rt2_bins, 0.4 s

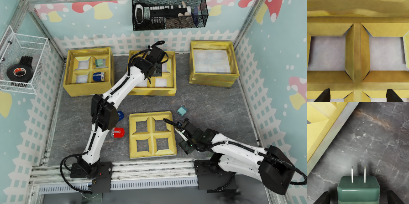R 123 -177 19, 21 17 -96, 64 -77 1, 63. L 481 -1 178, 59 -5 -81, -5 -100 2, 62. Camera -121 2 979, 45 -1 -89, -2 -100 0

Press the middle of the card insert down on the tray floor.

0 128 128 128 128 128 128 80 128 128 128 128 127 128 82
